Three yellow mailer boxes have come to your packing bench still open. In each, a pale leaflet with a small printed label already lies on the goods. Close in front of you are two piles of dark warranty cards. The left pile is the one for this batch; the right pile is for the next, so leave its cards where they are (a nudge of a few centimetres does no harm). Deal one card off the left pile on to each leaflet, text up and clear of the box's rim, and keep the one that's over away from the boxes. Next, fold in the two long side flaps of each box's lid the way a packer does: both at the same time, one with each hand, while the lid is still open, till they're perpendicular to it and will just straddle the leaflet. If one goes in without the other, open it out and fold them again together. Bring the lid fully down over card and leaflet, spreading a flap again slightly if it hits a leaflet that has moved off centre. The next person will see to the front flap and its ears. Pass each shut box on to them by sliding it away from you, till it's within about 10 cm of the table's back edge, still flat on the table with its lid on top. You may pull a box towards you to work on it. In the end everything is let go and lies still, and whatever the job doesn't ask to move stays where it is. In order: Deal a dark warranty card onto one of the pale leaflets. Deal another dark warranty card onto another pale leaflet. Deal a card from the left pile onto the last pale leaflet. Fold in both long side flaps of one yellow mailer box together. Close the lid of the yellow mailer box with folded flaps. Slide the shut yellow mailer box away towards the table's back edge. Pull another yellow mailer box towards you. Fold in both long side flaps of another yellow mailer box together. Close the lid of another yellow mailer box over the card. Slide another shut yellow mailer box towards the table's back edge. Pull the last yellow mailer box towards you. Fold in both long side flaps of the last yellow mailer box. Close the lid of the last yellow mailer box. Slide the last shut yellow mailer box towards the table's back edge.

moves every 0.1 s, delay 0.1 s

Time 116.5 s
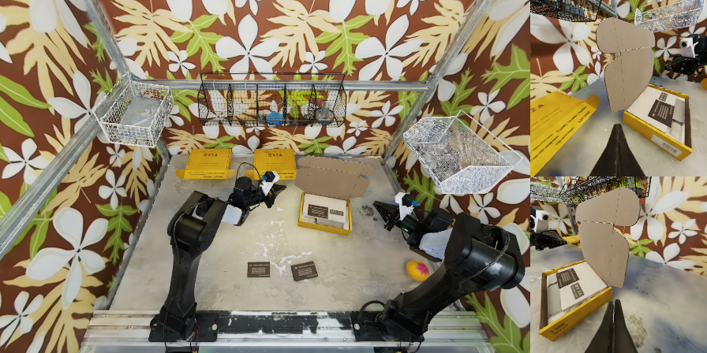C550 R610673360437512577577501563000 L524672379589511544544500410000

R502497501
R501498501
R501499501
hold
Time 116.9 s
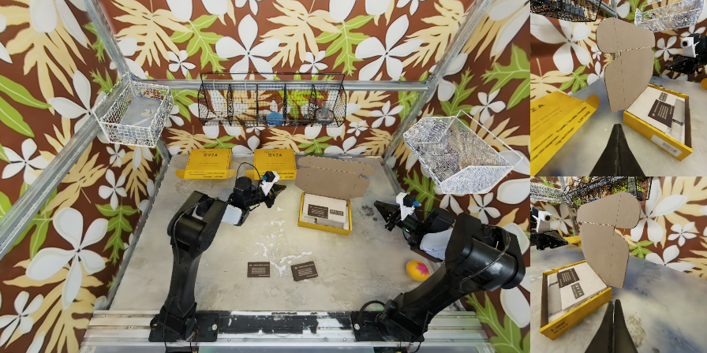C550 R610672360436511576577500564000 L524672379589511544544500410000

hold
hold
R503500513500499500500 L504500512
R506500524 L508500523501498500500
R504502535 L514502535
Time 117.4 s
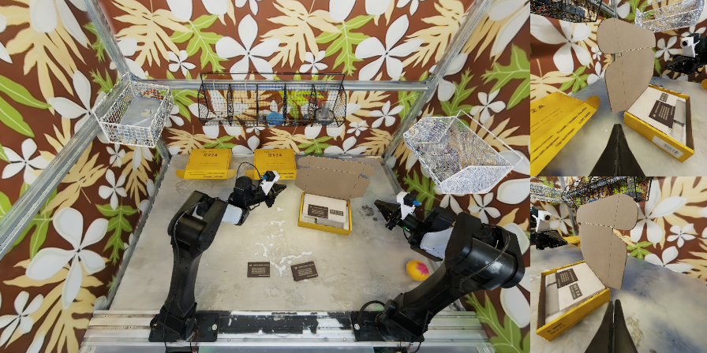C550 R613671365436510576577498564000 L526671384589509544544502410000

R499505539 L515507538
R495506528 L511509527
R492505528 L514511521497500501500
R489504529 L520510520496500501500
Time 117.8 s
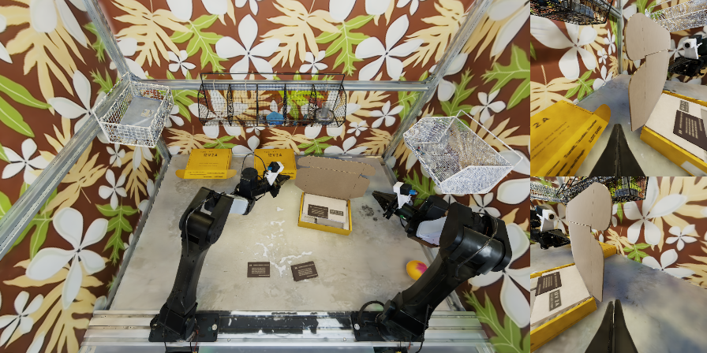C550 R611673374435510575575499566000 L530672394589508546546502411000

R480503528 L529507515
R473503523 L533506506497501501500
R476501507 L525506489497500501500
R482499495499503500500 L516504481497500501500
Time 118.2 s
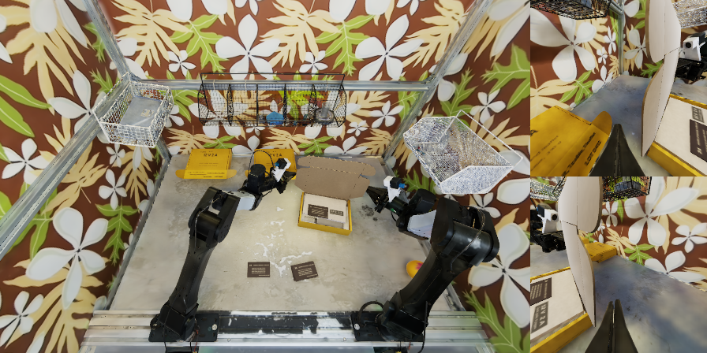C550 R603674380434511574574499567000 L539674395589509545545502410000

R489500482499504501500 L504503474497499501500
R492494476500503500500 L497496470
R491487475502502499500 L498481468
R492484476503502498500 L501466471506501496500
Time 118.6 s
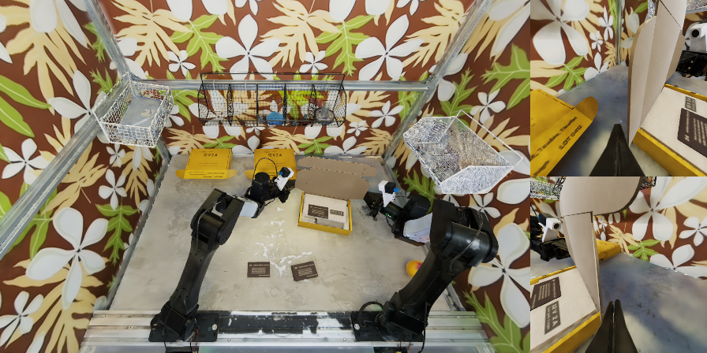C550 R600675373434512575575503566000 L538682388588517545546497411000

R489486479503501498500 L504463475507501495500
R489489482503501498500 L505466478507500495500
R492491488503501499500 L504471485506500496500
R491493492503501499500 L505474488505500497500
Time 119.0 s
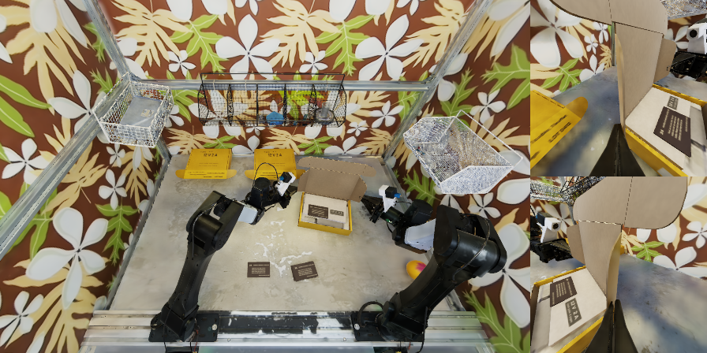C550 R598673367435512575575502566000 L539678381588515545545498411000

R490492494 L505475491505500497500
R489492495 L505475491505500497500
R489492496 L505476491505500497500
R489492498 L507476492504500496500
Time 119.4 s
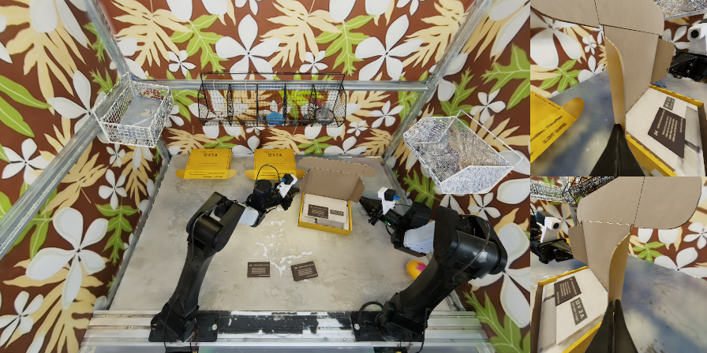C550 R596673366434511575575501566000 L541678379588515545546498411000

R490493499 L508476492504500496500
R490493500 L507476493504500497500
R491493500 L507477494504501497500
R492493500 L506477495504501497500
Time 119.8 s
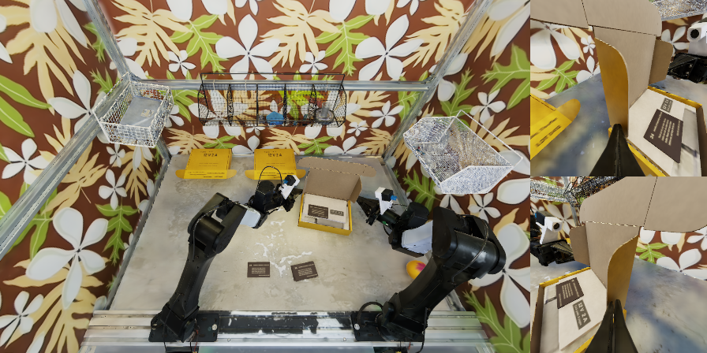C550 R593673366434511575575501566000 L543678378588515545546498411000

R494493499 L504477496504501497500
R496493499 L503477497504500497500
R497493499 L503477497504501497500
R497494499 L503476497504501497500
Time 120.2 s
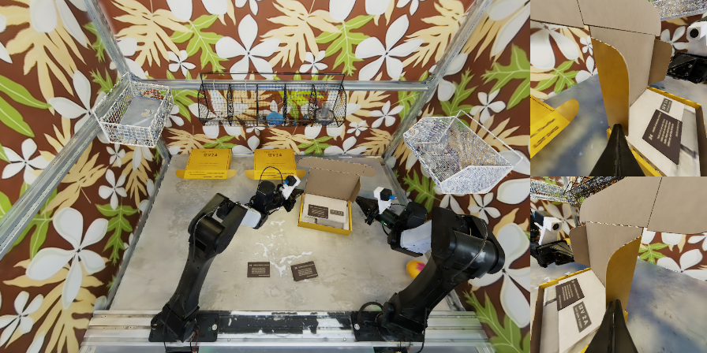C550 R593673366435511575575501566000 L543678378588514545546498411000

R497494499 L503477497504501497500
R497494499 L503478497504500497500
R498496499 L502484498503500498500
L500493499
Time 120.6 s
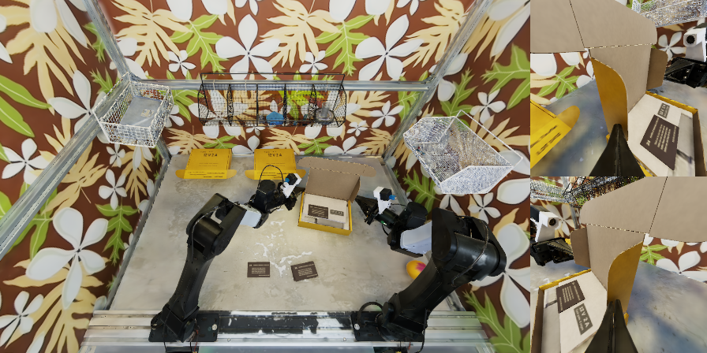C550 R592671366435510576576499565000 L544671377589510545546501411000

hold
L498505500
L498505500
L498505500
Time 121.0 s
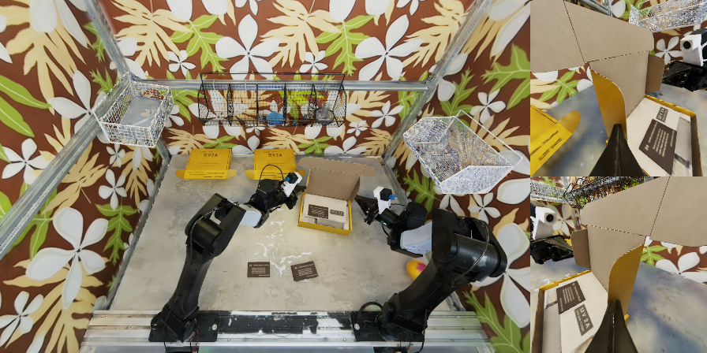C550 R592671366436510576576499565000 L544671377589510545545501411000

L499504500
L499503501
L499502501
L499502501
L500502500
L500502500
R506501494 L490502499
R511502488 L480502498
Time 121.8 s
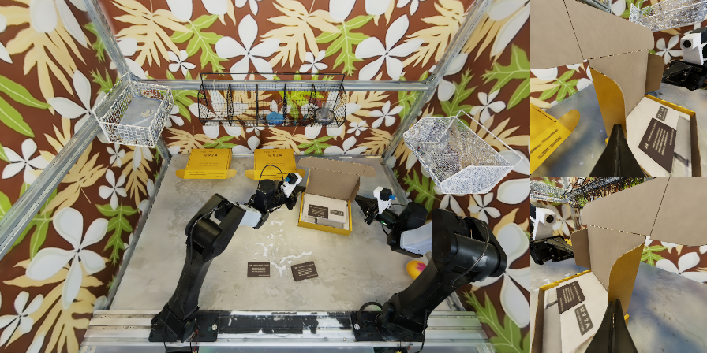C550 R592672365436511576576500565000 L543673376588511545545500411000

R505501482499501495514 L483500500496503498500
R497499480499501491506 L489490508493504495500
R484499475498501484505 L498481514488507491500
R478504472496503480500 L504480516484510490500
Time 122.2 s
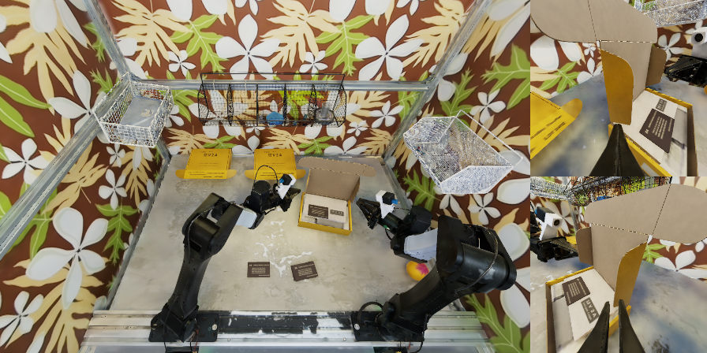C550 R592669360438514577577494563004 L539673378589512543544493411000

R474512468493504477505 L505486517479511489500
R476517467490506476500 L503499516474512491500
R479521467489507475506 L502513515470513492500
R481523467487508475505 L502518514468513493500
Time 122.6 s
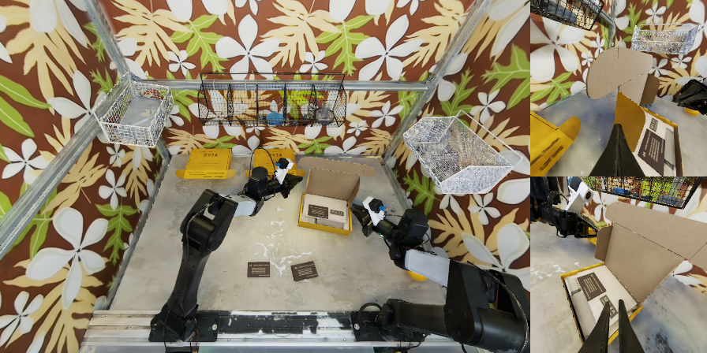C550 R580665349443527578574475562010 L541663385594505534534475409000

R483526466486509474506 L502516514468513493500
R485527466486510474500 L502511514469513492500
R488529468487511473506 L502508514470513492500
R492530471489513472500 L502508514469513492500
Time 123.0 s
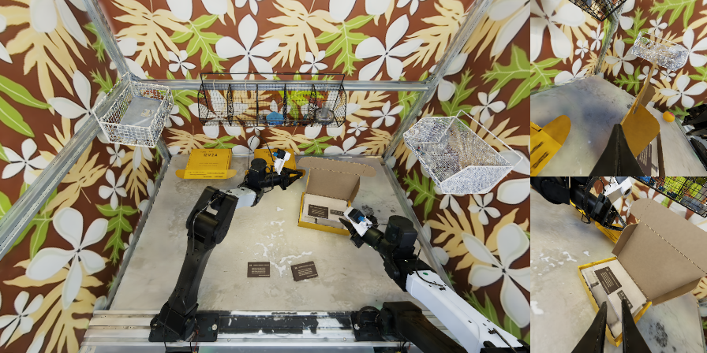C550 R567666337454543578567459562019 L542662391598501521518447417000

R495530477492514471506 L506510512471512493500
R499526482495515471500 L510511510473511493500
R502521490500516471506 L522513501480508496500
R503514496505516472500 L533513494486506498500
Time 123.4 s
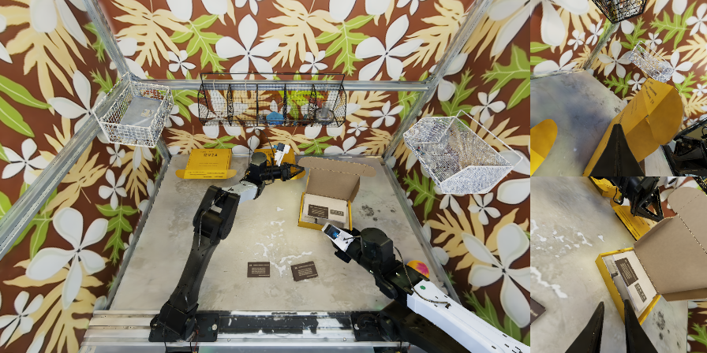C550 R559674328469556577555444562026 L544661394599497513507430429000

R503509501508515474506 L524512478491507500500
R501501505511514477500 L516511463494510501500
R503493509511512484500 L505512467496509502500
R498488510512511487500 L496505466499511502500
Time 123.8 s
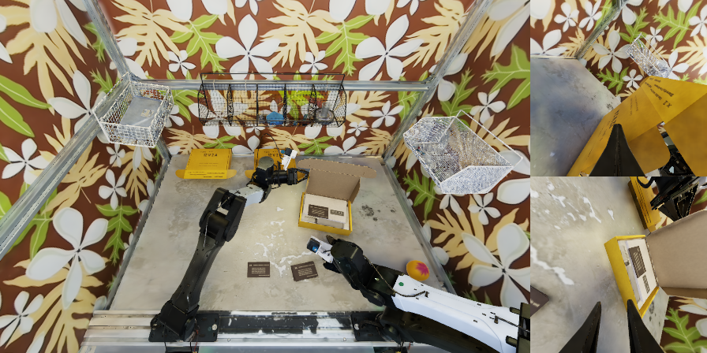C550 R558681326490559580541429558031 L549669385600500506504423436000

R494488509513509487500 L495494462503515501500
R491491507511507488500 L494493462505515500500
R492493506511507487508 L494500460506514502500
R491493506512508487508 L494507459506512503500
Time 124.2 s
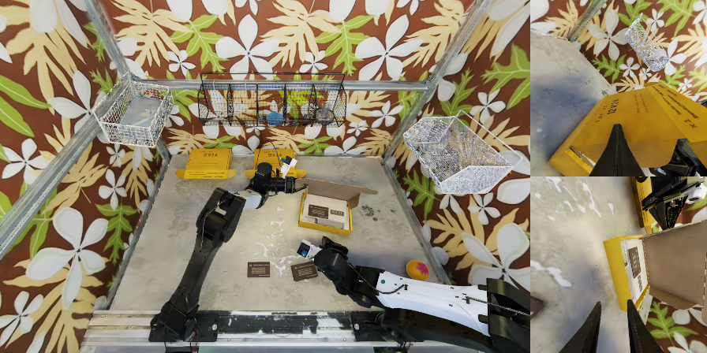C550 R555682325500554584530420551036 L547671376600503496500423437000

R490493505511507488500 L495508463506510503500
R489494504511506486500 L498514466506508507500
R491494503511506486500 L499518470505506510500
R492496502510506486500 L500519474504505511500
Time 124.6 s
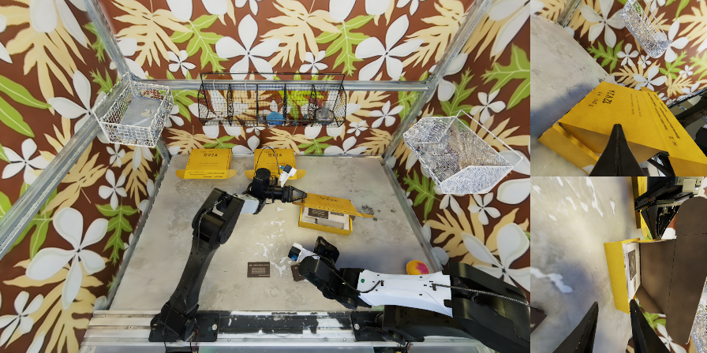C550 R549683325508546588519412544038 L545676367599510491501425434000

R496500503510506486506 L501520480504503512500
R499502504510506487506 L501521486503500512500
R499503504510505488500 L500522488502499512500
R498501504510504491500 L500519490501499511500
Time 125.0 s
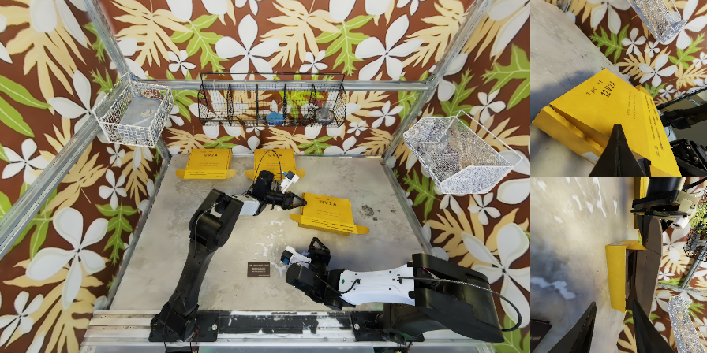C550 R548686325516539591508408538044 L545682363598520491509427432000

R498499505510504495500 L500515492501499509500
R499498506509503497500 L500511494501498507500
R499499507508503498500 L500510494501498506500
R500500506508502498500 L500509495501499506500
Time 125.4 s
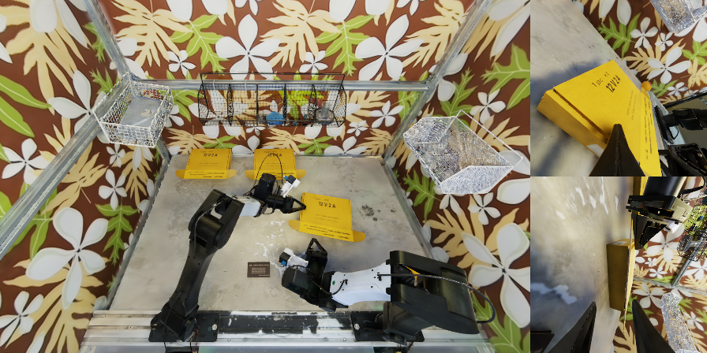C550 R547687326517534592508406533044 L545686362596526494515428433000

R502503506507502496500 L500508496501499505500
R504503505506502495500 L500508495500499505500
R504501504504502496500 L500508495500499504500
R504499503503502496500 L500508495499500504500
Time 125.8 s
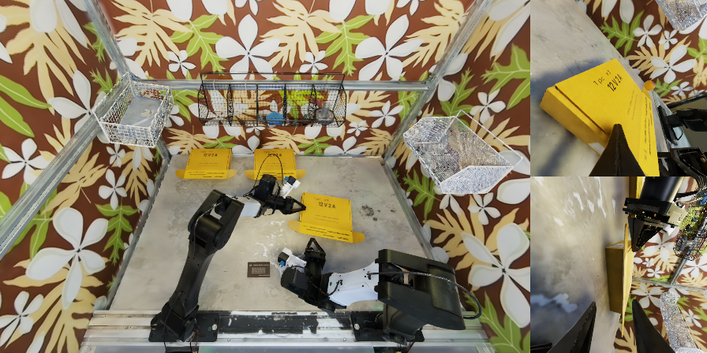C550 R546688326517530594508405530044 L545686362596528495517430431000

R505499503503503496500 L500508496499500504500
R506499502502503496500 L500508496499500503500
R506500502502503496500 L500508495498500503500
R505500502502502496500 L500508496498500503500
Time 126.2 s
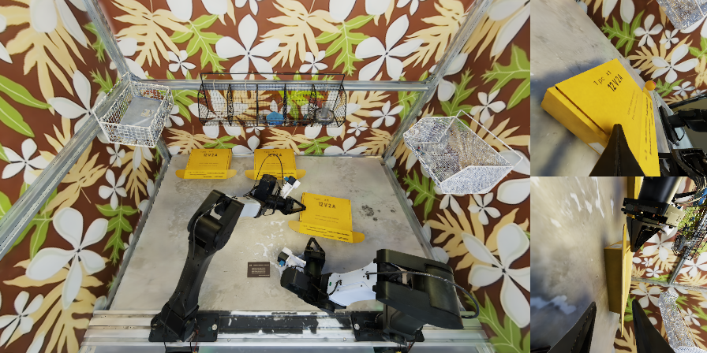C550 R547687327518529594507404528044 L545686362596529496518430431000

R503500501501501497500 L500508496498500503500
L500508496498500502500
L500508496497501502500
L500507496497501502500
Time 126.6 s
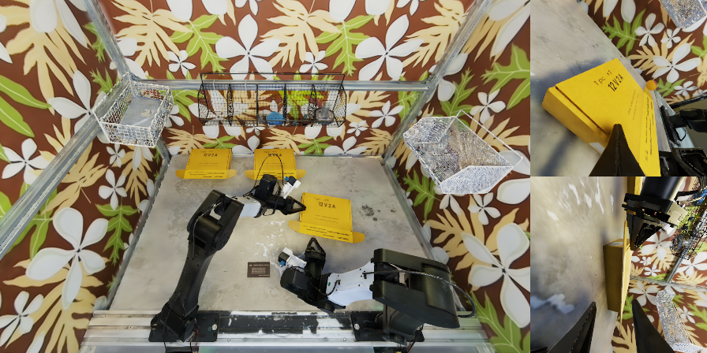C550 R547688327519528594505404527044 L545686362595530496519431430000

L500506497
L500506497
L500506497497500501500
L500506497
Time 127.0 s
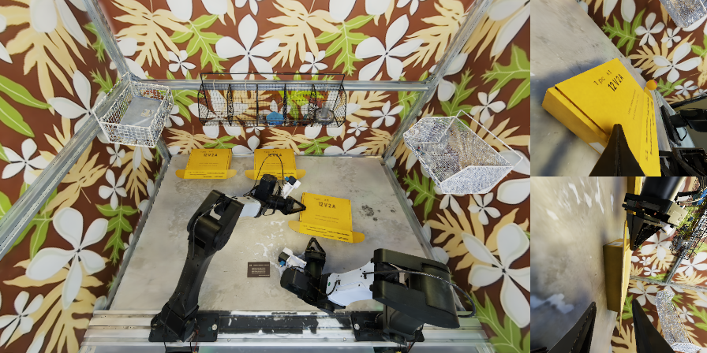C550 R547688327519528594504404527044 L545686362595530496519431430000

L500506497
L500506497
L500506497
L500506497
L500505497
L500505497
L500505497
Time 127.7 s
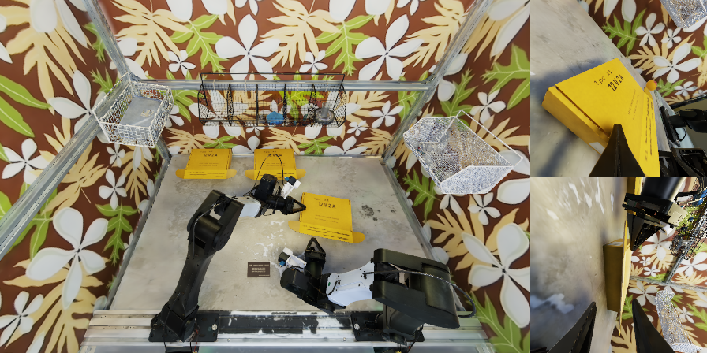C550 R547688327519528594504404527044 L545686362595530496519430431000

L500505497
L500505497
L500505497
R502500510 L498496497502503503500
